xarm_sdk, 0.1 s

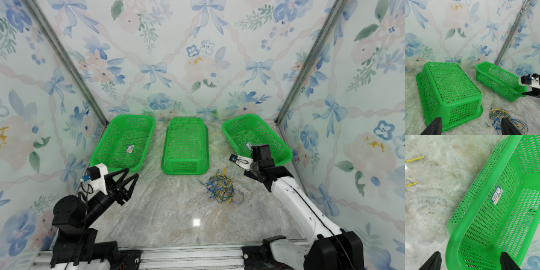R 342 -276 151, 63 -7 -78, 71 -36 61, 59. L 231 212 289, 81 -58 -1, -55 -77 32, 59. Camera -48 -24 848, 63 -3 -78, -3 -100 2
right.set_servo_cartesian([342.5, -275.9, 151.0, 142.0, -10.2, 70.8])
right.set_gripper_position(544)
left.set_servo_cartesian([231.3, 212.5, 289.4, 92.3, -71.3, 52.3])
left.set_gripper_position(541)

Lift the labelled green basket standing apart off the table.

right.set_servo_cartesian([331.1, -308.6, 144.2, 151.5, -12.6, 74.6])
right.set_gripper_position(545)
left.set_servo_cartesian([231.3, 212.5, 289.5, 92.2, -71.3, 52.4])
left.set_gripper_position(543)
